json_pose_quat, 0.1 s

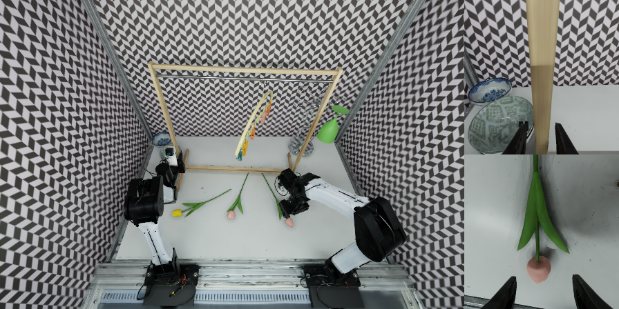R 232 -179 67, -2 -2 -100, 34 -94 1, 58. L 496 346 139, 99 -4 -10, -4 -100 -1, 32. Camera -108 72 902, 62 0 -78, 0 -100 0
{"right": {"position": [0.232, -0.179, 0.067], "rotation": [0.008, 0.985, 0.174, -0.012], "gripper": 0.058}, "left": {"position": [0.496, 0.346, 0.139], "rotation": [0.012, 0.741, -0.017, 0.671], "gripper": 0.032}}

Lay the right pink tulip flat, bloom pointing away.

{"right": {"position": [0.209, -0.182, 0.050], "rotation": [0.005, 0.988, 0.157, -0.009]}, "left": {"position": [0.498, 0.346, 0.126], "rotation": [0.015, 0.753, -0.014, 0.657], "gripper": 0.026}}
